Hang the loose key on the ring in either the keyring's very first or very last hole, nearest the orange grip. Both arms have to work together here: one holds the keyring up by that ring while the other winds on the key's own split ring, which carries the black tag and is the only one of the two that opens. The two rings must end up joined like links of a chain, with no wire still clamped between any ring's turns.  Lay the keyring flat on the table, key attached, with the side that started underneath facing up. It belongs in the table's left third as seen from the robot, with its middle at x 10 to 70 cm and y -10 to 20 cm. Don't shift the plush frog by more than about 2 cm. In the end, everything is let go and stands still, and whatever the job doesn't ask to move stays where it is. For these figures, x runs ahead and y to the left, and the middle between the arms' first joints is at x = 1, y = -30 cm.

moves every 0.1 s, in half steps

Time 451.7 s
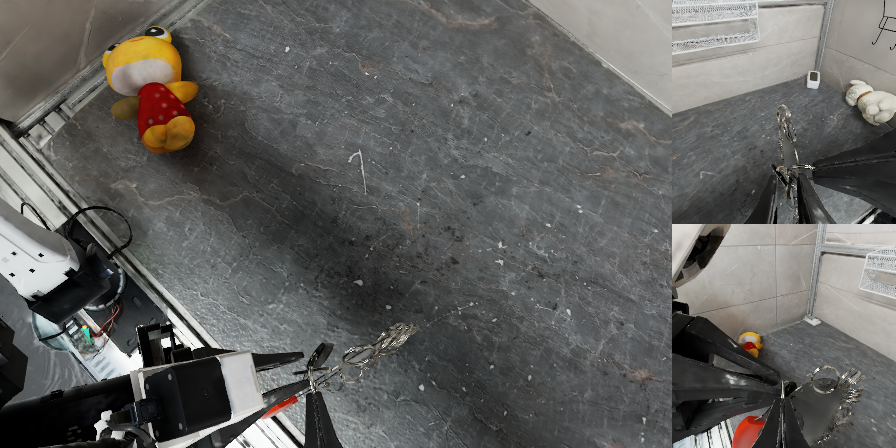C574 R492596247481519596598499520001 L488597252591531526528499404017

L503506500507500482500
L501504499507500487500
L501504499507500493500
L501504499506500497500
L499508499
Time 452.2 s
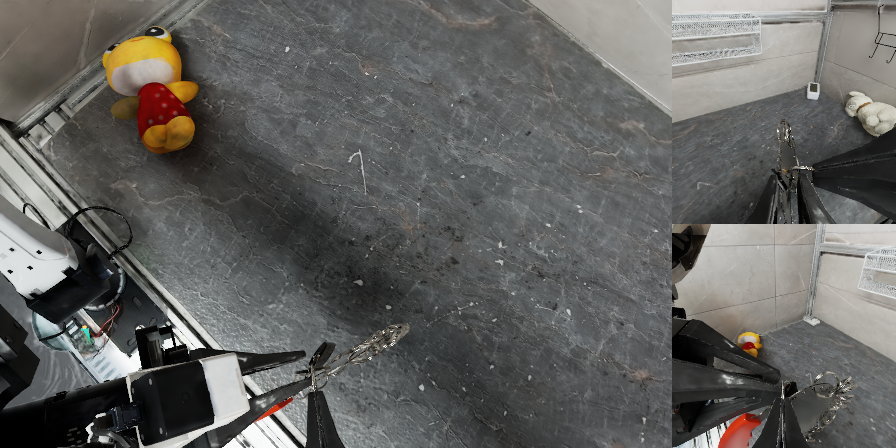C574 R492596247481519596598499519001 L488596252593524527528499404017

L499510499
L499512499
L497510497
L499508499
L499506499
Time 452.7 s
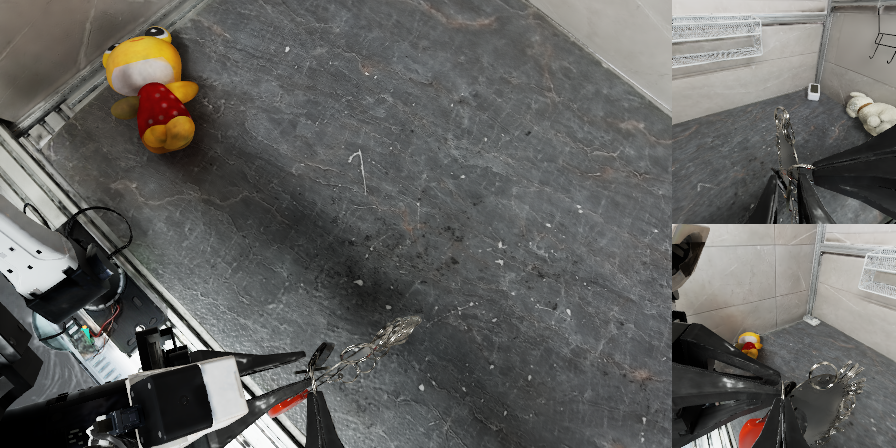C574 R492596247481519596598499519001 L488596252593523528529499404017

L499506499
L499506499
L500508497
L500508497
L500506497
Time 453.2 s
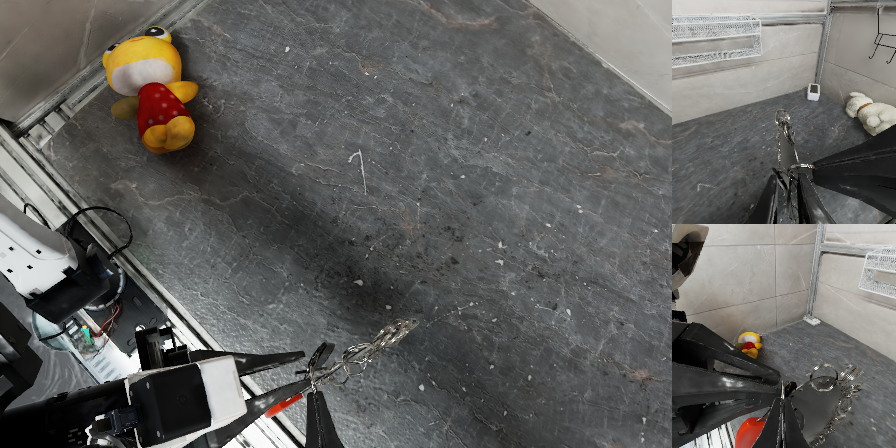C574 R492596247481519596598499520001 L488597252593523528528500404017

L501506499
L501504499
hold
L501504499
hold
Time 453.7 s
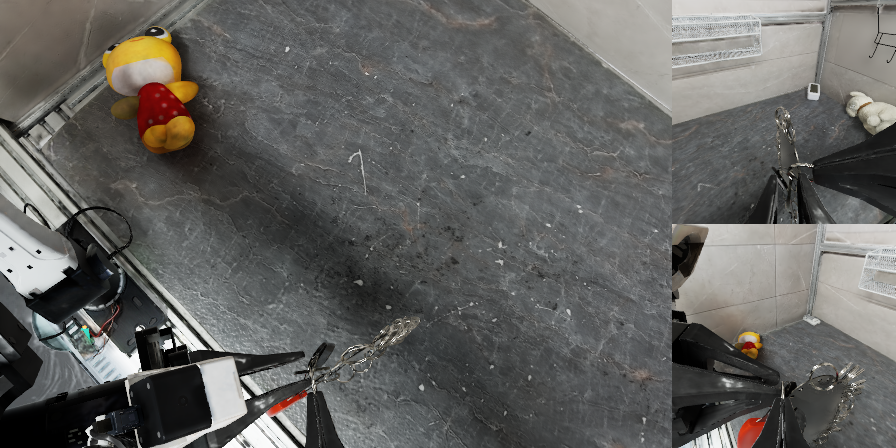C574 R492596247481519596598499520001 L488597252593523528528500404017

hold
hold
hold
hold
hold
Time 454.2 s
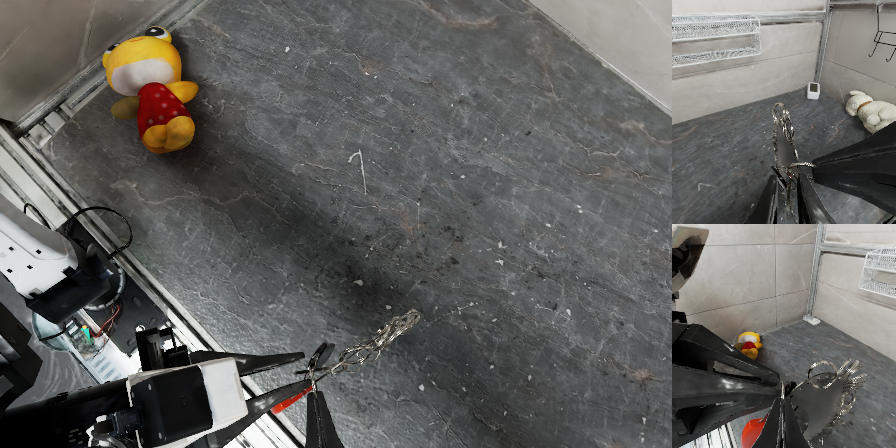C574 R492596247481519596598499520001 L488597252593523527528500404017

hold
hold
hold
hold
hold
hold
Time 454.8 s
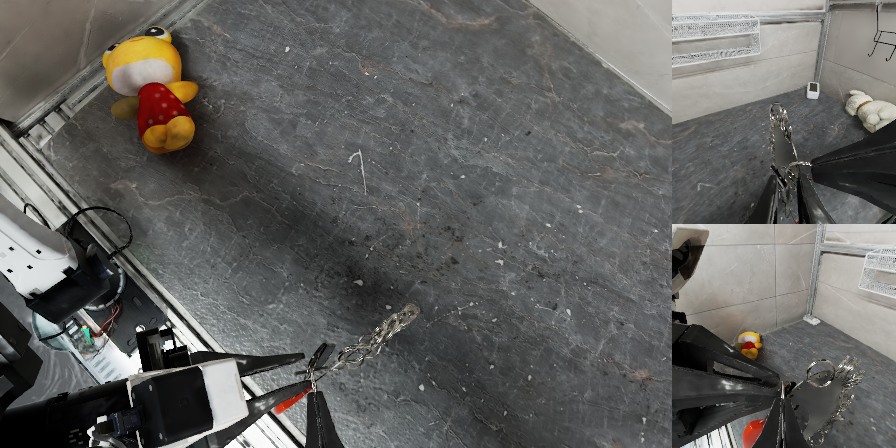C574 R492596247481519596598499519001 L488597252593524527528500404017

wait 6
L500498500500500500495
L500498500500500500495
L499498501500500500494
L499492501
R500508500 L500486503496500496500
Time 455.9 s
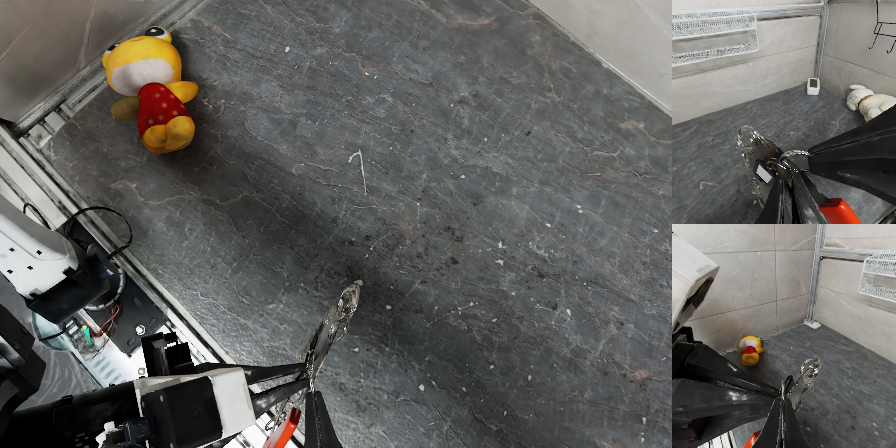C574 R491594248481516597598500519001 L488599251593525527527503404009

R500512500 L499484504494498494500
R500512500 L499486504494498494500
R500512500 L499486504494498494500
R500512500 L499486504494498494500
R500512500 L499486504494498494500
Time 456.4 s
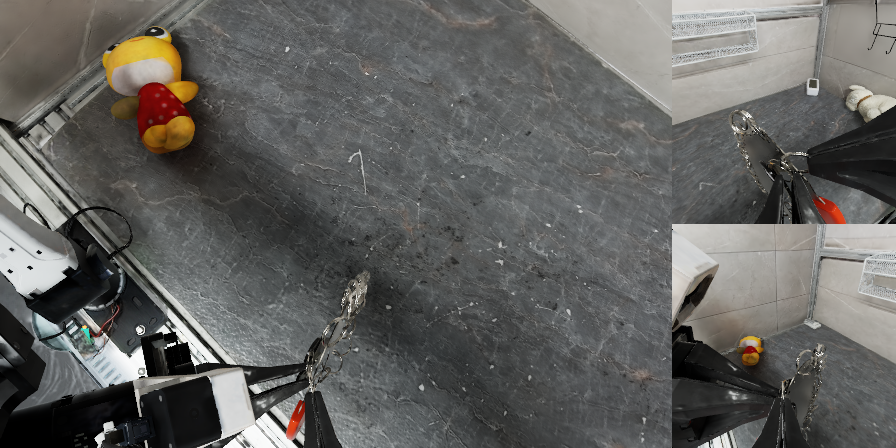C574 R491594248481516597598500520001 L488598251593525526526502404009

R501510499 L499488504496498496500
R501510499 L499492504
R503510500 L499494504
R503508500 L499494504
R503506500 L499496504
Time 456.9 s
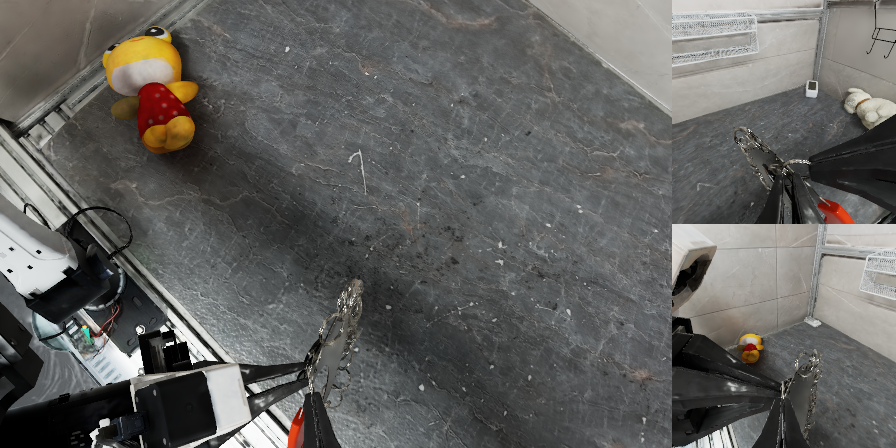C574 R491595247480518596598500520001 L488598251593524526527501404009

L500496503
L500496503
L500496503
hold
hold
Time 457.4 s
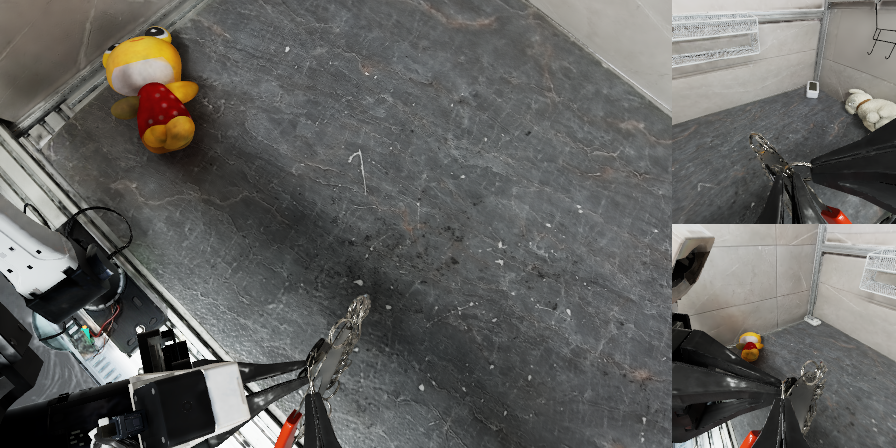C574 R491595247480519596598500520001 L488597252593524527527501404009

hold
hold
hold
hold
hold
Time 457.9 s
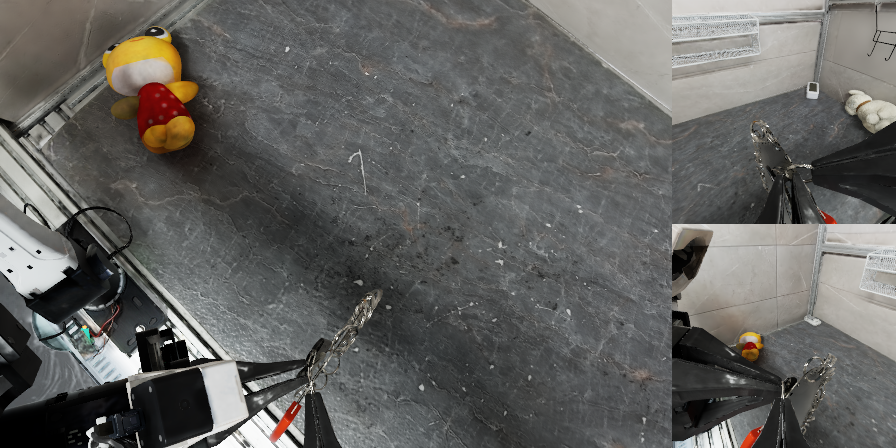C574 R491596247480519596598500520001 L488597252593524527527500404009

hold
hold
hold
hold
hold
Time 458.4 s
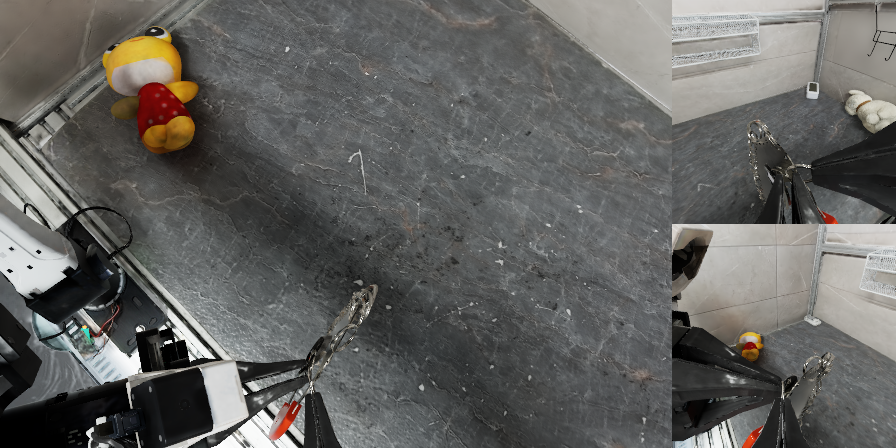C574 R491596247480519596598500520001 L488597252593524527527500404009

hold
hold
hold
hold
hold
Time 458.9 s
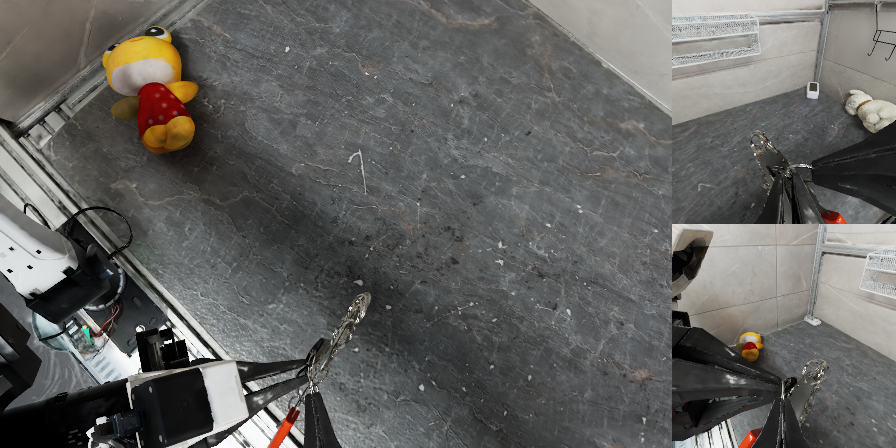C574 R491596247480519596598500520001 L488597252593524527527501404009

hold
hold
hold
hold
hold
